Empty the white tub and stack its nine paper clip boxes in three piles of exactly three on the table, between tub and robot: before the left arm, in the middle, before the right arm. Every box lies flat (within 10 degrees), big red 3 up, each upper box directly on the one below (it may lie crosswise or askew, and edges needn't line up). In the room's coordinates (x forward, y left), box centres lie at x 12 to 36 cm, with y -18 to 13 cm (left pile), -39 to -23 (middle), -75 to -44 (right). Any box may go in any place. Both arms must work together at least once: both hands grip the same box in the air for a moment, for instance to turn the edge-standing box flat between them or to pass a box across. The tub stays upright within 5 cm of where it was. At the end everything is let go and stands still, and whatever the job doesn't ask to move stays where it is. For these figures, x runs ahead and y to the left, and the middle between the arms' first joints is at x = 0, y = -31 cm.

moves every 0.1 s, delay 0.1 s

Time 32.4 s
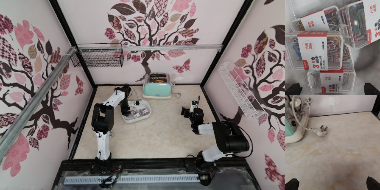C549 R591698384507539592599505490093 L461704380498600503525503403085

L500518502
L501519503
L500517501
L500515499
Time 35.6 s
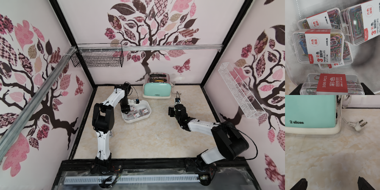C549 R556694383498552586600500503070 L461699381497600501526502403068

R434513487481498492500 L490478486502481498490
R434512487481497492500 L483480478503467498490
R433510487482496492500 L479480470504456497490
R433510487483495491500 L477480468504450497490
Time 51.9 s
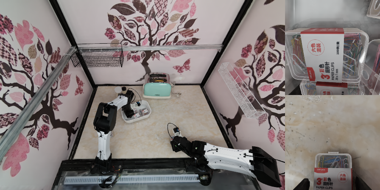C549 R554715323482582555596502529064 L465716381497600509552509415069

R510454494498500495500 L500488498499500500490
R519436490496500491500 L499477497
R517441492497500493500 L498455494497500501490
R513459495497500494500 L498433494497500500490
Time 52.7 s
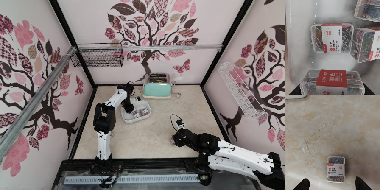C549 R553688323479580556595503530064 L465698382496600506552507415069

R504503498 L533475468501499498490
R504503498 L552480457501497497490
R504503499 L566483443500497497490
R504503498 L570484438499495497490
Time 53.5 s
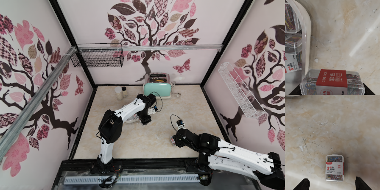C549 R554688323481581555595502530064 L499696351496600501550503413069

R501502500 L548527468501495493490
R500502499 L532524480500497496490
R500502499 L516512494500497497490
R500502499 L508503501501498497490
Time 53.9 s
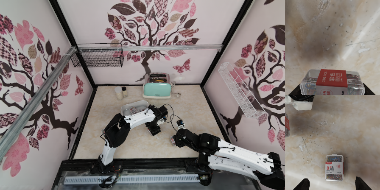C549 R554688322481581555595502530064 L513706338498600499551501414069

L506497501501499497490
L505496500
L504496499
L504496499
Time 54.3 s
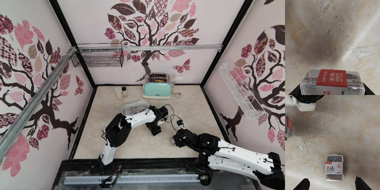C549 R554688322481581555595502530064 L513707339499600500552501414069

L503496499
L503496500
L502496500
L501497500
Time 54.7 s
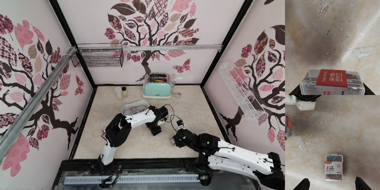C549 R554689322481581555595502530064 L514707339499600500552500415069

L501497500
L501497501
L500497500
L500497500
L500497500
L500497500
L500497500
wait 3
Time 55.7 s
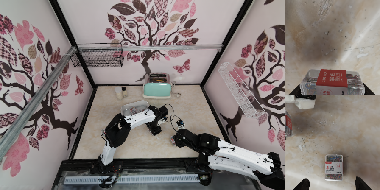C549 R554689322481581555595502530064 L514706339500600500552500415069

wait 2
L500506501502500500490
L501512502504500501490
L502520503505500501490
L504526504505500500490
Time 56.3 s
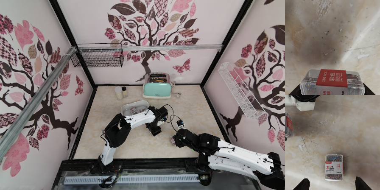C549 R554689322481581555595502530064 L514708338500600501552500415069

L503528504504500500490
L501530504
L501524504502500502490
L500521503
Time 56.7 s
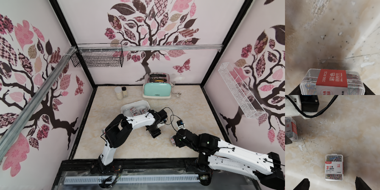C549 R554689322481581555595502530064 L514713338502600503552501415069

L499517502500500504490
L497516501499500504490
L496515500499500505517
L496514500499500504517
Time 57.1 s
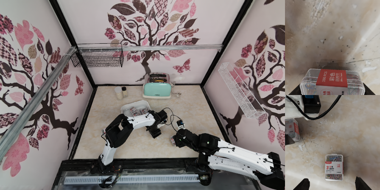C549 R554689322481581555595502530064 L515715338503600504552502415071

L496513501499500504513
L496513501499500504500
L496512501500500504500
L498507501
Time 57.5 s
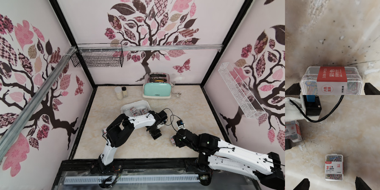C549 R554689322481581555595502530064 L514717338501600502552502415085

L499502501
hold
L500489500
L500478499
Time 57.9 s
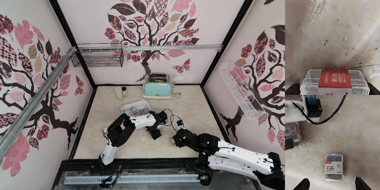C549 R554689322481581555595502530064 L514718339499600503552503415085

R499500502 L498465497499500501500
R497500503 L497454496
R483500512500497500505 L493458497
R469499522500495500505 L489465498501500498500
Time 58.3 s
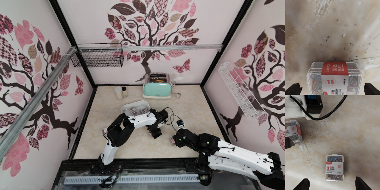C549 R553689323481581555595502530065 L514712339498600503552503415085

R449499537500492500500 L467472499
R433492547502489503500 L447476499500500498500
R425489554503489504500 L422477499
R425489554503489504500 L414475500500501497500
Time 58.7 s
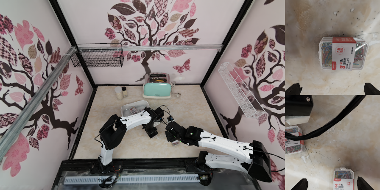C549 R539694335485586549594497534068 L499705338497600502555503416085

R427489554502489503500 L412476498499502497500
R430493553501489502500 L412477495499504497500
R433496551500489500500 L411480493497506499500
R435499549500489499500 L411482489496507499500
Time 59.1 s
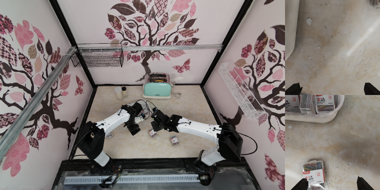C549 R517694352480586547591498542068 L468699340498600504560504420085

R437500548499489498500 L412482488496508499500
R439502547498490497500 L413483486495509498500
R443505545497490495500 L419484486496510497500
R445508543496490494500 L425485487496511497500
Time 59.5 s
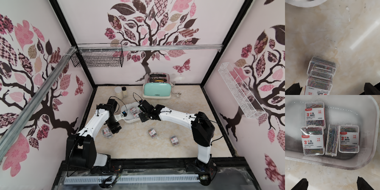C549 R497694367476585546587498548068 L440695340497600501564503423085

R454511535494490493500 L447485492498510497500
R462513530493491492500 L465485498501508497500
R476510519495494494500 L486491499500506497500
R486508512497496496500 L497494498500503497500
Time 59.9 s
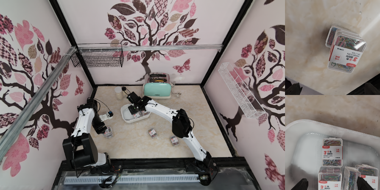C549 R478694383473586544584498555068 L420692338497600500563502423085

R500508500497497495500 L502495498500502497500
R502506498497498496500 L503494498500502497500
R503507497497498496500 L503494498500501497500
R502507499498498497500 L503494499500501497500
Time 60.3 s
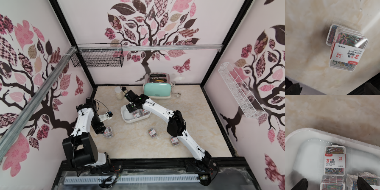C549 R476694384474587543583497556068 L420692338497600499562501421085

R502509499498498497500 L503494499
R502509499498498498500 L503496499
R501508500 L503498499
R501505500 L503499499
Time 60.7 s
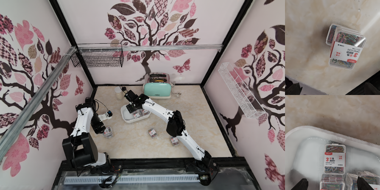C549 R476696384475588541582496557068 L420691338499600499561500421085

R500502500 L502499500
hold
hold
hold
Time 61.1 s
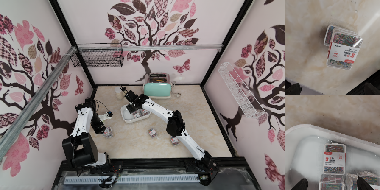C549 R476696384475588541582496558068 L420691338500600499561499421085

hold
R500504501
R500508501501500500500
R499517505
R497522508502499499500
R493519513
R493524514502500500500
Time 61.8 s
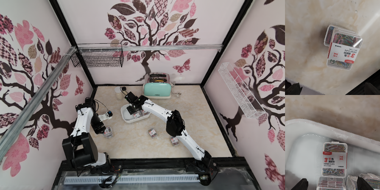C549 R476702385476588540581495558068 L420691338500600499561499421085

R494523513
R494515512
R495502510502501502500
R495494508503501503500
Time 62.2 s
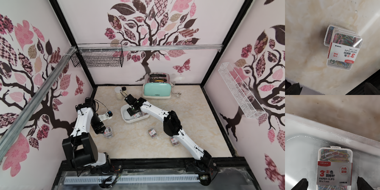C549 R476711387479590539581494558068 L420691338500600499561499421085

R496492506503500503500
R499495503
R499495503
R499494503
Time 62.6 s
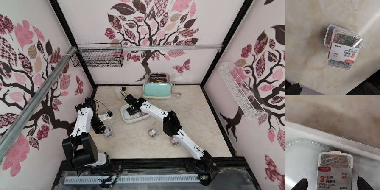C549 R475712388478589540581494558068 L420691338500600499561499421085

R498490503
R499491502
R499491501
R500491501
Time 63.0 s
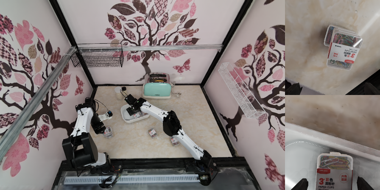C549 R475713388478589540581494558068 L420691338500600499561499421085

R499488501
R499488501
R499489501
R499493501
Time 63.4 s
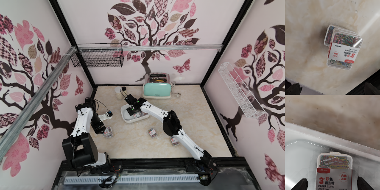C549 R475711388477588540581495558068 L420691338500600499561499421085

hold
hold
R500502500
hold
R500502500
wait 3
R500502500
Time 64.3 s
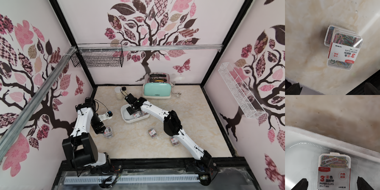C549 R475709389476588541581495558068 L420691338500600499561499421085

R501503500
R501504499
R501505499
R501504499
R501505499
R501507499
R501512501498500498500
R500518502498500497500
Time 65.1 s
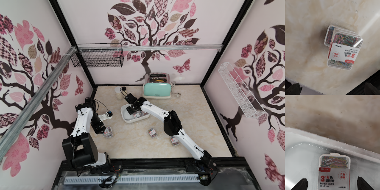C549 R474709389476588541581495558068 L420691338500600499561499421085

R500524504497500497500
R502533503496500495500
R502532503497500496500
R499526504498500498500
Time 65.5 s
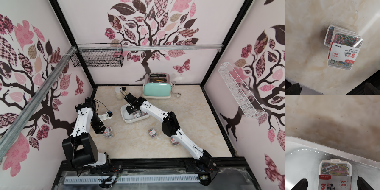C549 R473711391475587542581495558068 L420691338500600499561499421085

R500518502
R499513502
R501513500
R502513500
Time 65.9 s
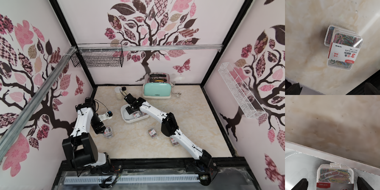C549 R472713392475587542581495558068 L420691338500600499561499421085

R502515499
R503517498
R503517498
R501514499
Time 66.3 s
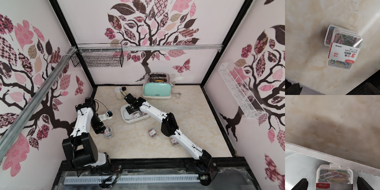C549 R473714392476588541581495558068 L420691338500600499561499421085

R500509499
R499503500
R499497500
R499498499
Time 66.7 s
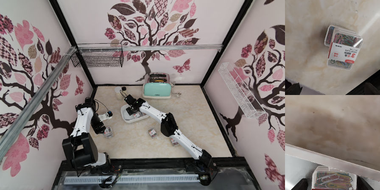C549 R473717392477588541581494558068 L420691338500600499561499421085

R499498499
R499498499
R500498499
R500498499
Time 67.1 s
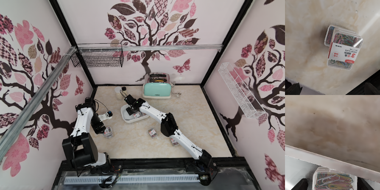C549 R473717392477588541581495558068 L420691338500600499561499421085

R501498499
R500498499500500500469
R500498499500500500469
R502497499500501499484
R503497499500501499489
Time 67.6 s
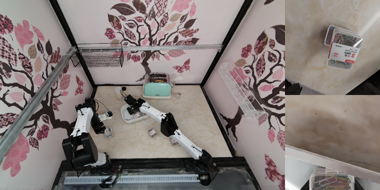C549 R472717392476588540581496558049 L420691338500600499561499421085

R503497499500501499489
R503497500501501499489
R503497499
R503497500
R500487503502500501490
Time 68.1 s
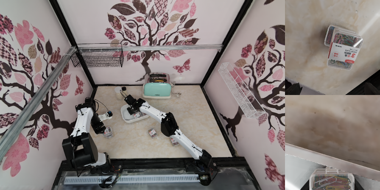C549 R473717392477588541581495558049 L420691338500600499561499421085

R499478505503500503490
R497456508506500507490
R495434512509500511490
R496418512512500514490
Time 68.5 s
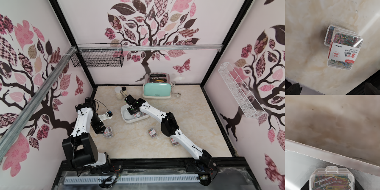C549 R474716391478589540581494558049 L420691338500600499561499421085

R495407512514500516490
R501418502514502517490 L500500500500500500492
R503433495514503517490 L501500501501500500492
R516459480508504512490 L510500506501494500480
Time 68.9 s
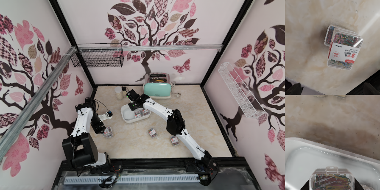C549 R478697390473585546583496556049 L420690338500600499561499421080

R520471474506506510490 L519501512501487500484
R522477469505506509490 L537502523501474500477
R521477465504506509490 L550502532501463500485
R519474466505506510490 L559504539501456500492
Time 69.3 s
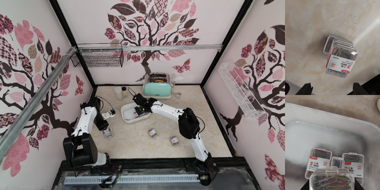C549 R492696377478586545585495552049 L428690342499600501569501427052

R520473467505507510490 L562506541501452500500
R522476467505507510490 L562507541501451500500
R523479467505507509490 L561506541501451500500
R523482466504507508490 L561507540501451500500
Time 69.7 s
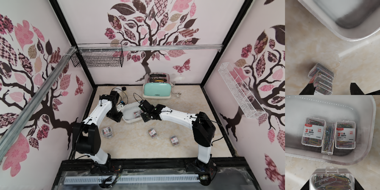C549 R504694362480587545588496547049 L450690354500600502590501456048

R523483466504508508490 L561507539501452500500
R525484465503508507490 L561508537500453501500
R528486463503508506490 L559509534498454501500
R530489462502508505490 L555510530497455502500
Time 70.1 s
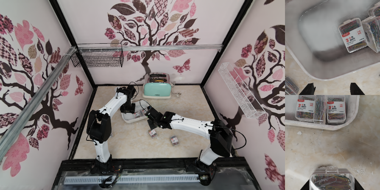C549 R516692348482587546591496542049 L473690369502600506600499495048

R532491461501508504490 L551511526496457503500
R533493461501509504490 L537511518495466504500
R534494461500510503490 L524512510495474505500
R536500461500510503490 L507512501494484505500
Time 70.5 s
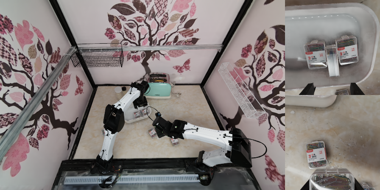C549 R528690334484587547593497537049 L493691380503600508596495528048

R537506462500510502490 L499511499496492505500
R531521466501510503490 L494511497496496505500
R524530471501510505490 L494512498496498505500
R513528482501507504490 L494512498497499505500
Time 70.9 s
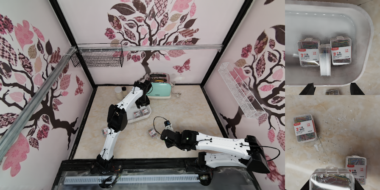C549 R540695320487588547595497532049 L496690381502600507593495536048

R503518491502504505490 L495513499497499505500
R492504500503502507490 L494514498497499505500
R488498503503501507490 L495513498497499505500
R488495504503501507490 L495512498497499504500
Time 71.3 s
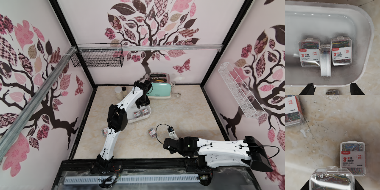C549 R545702315491588546595495529049 L496691381501600507593496536048

R489495504503501506490 L496509498497499503500
R490495504503501506490 L497504498
R490495504503501505490 L499501498
R492496503502501504490
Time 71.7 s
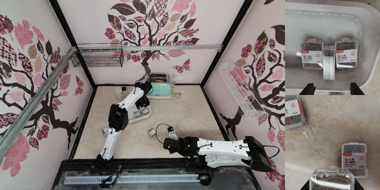C549 R544702316488587547596497528049 L494694380498600504593500537048

R494497502501500503490
R497498501
R498499501
hold
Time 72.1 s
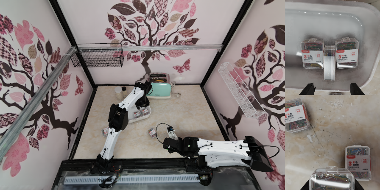C549 R542701316486587548596499528049 L494694380498600504593501537048

hold
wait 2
R504502503 L500505496499500498500
R507503506 L500511492498500497500
R516511518501498499490 L502522493499500497500
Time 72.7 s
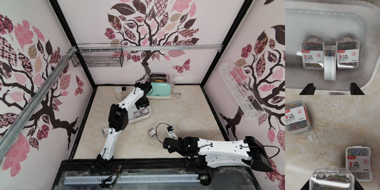C549 R542701317486586549596500528049 L494696379497600502593502537048

R523519527501495498490 L506521500503500494500
R523524527500493499490 L509517507506500493500
R515523523500491500490 L510515510508500493500
R503518513500492502490 L509509510507500493500
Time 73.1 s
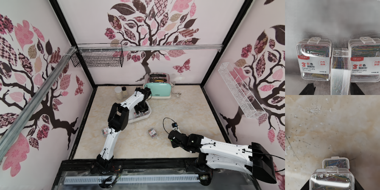C549 R553706326491586550597497523049 L492708376495600497593506537048

R497515506500495503490 L508506507506500494500
R494510500499496502490 L507498506505500495500
R496508498498498501490 L506496504504500495500
R497507497497498501490 L506496504503500496500
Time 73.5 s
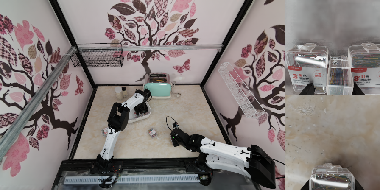C549 R555710328489585551596497526049 L492712377496600499593504537048

R498507497497498501490 L505496503503500496500
R498506497497498500490 L505495503503500496500
R498506497 L505495503503500496500
R498505497 L506495503503500496500
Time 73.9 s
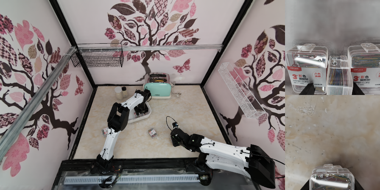C549 R554711328488585551596497527049 L492712377496600499593504537048

R498505497 L506496503502500496500
R498504497 L505496503502500497500
R499503498 L504495502502500497500
R500502498 L502495500
